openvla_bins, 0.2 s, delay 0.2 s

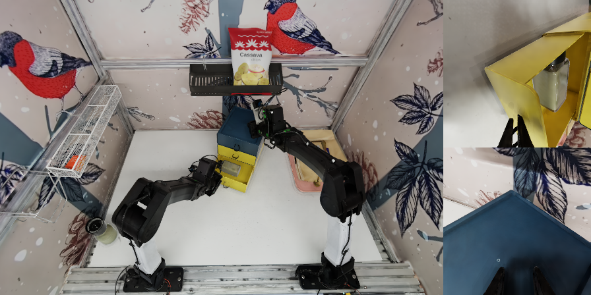R 135 -102 932, -34 -28 90, 92 -30 25, 33. L -16 149 957, 37 6 93, 50 -86 -15, 3. Camera 884, 0 -64 -77

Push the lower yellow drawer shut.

128 128 128 128 128 128 88 135 115 139 127 128 129 9
